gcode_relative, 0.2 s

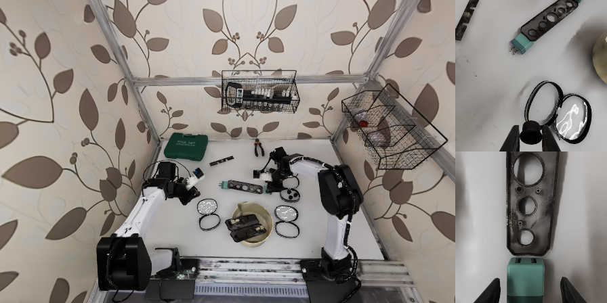R 363 -114 42, 7 36 -93, 99 -11 3, 54. L 271 223 150, 36 -49 -80, -80 -60 1, 20. Camera -145 48 887, 66 4 -75, 1 -100 -4

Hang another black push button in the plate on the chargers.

T1 G91 G1 X-0.2 Y0.0 Z-5.7 A-0.2 B0.5 C0.0 S54.0
T2 G91 G1 X0.0 Y0.0 Z0.0 A0.0 B0.0 C0.0 S16.8
